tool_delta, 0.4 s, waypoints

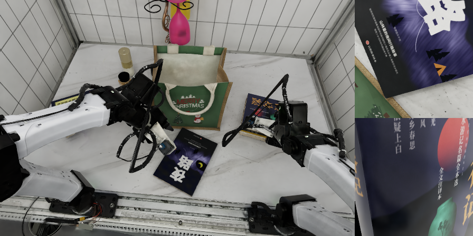R 340 653 396, 22 71 67, 23 -71 67, 59. L -36 631 353, 51 85 9, -70 48 -52, 40. Camera 742, 0 84 55, 100 -1 0

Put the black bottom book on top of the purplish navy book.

R534450463518512545493 L478525544501491534501
